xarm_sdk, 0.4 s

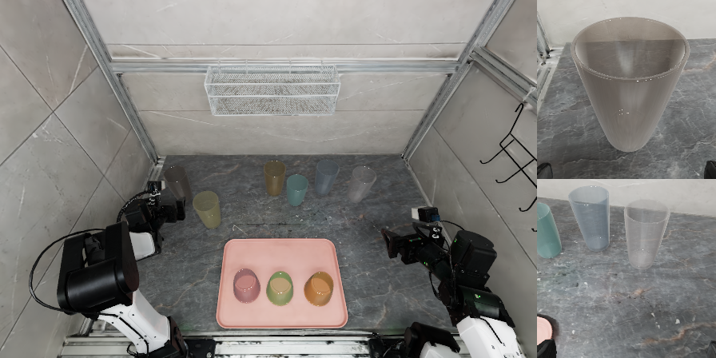R 272 -306 195, 88 19 -44, 21 -98 0, 92. L 442 410 101, 92 -5 -38, -5 -100 0, 92. Camera -46 64 800, 64 0 -77, 0 -100 0
right.set_servo_cartesian([271.9, -306.4, 194.5, -179.8, -64.1, 11.7])
right.set_gripper_position(850)
left.set_servo_cartesian([441.6, 410.1, 101.0, 179.6, -67.4, -2.4])
left.set_gripper_position(846)

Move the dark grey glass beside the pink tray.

right.set_servo_cartesian([316.7, -273.3, 182.4, -180.1, -65.9, 9.4])
left.set_servo_cartesian([494.9, 404.8, 84.3, 179.5, -66.9, -2.2])
left.set_gripper_position(847)
